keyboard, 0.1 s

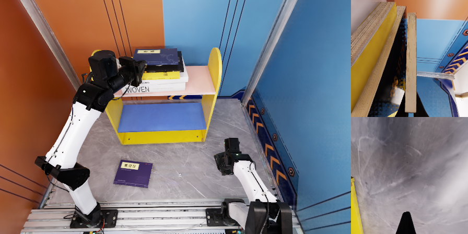R 225 815 362, -11 93 36, 26 38 -89, 0. L -128 355 571, 48 11 87, 1 -99 12, 7. Camera 873, 0 77 64, 100 0 0

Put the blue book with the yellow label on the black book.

L> x7
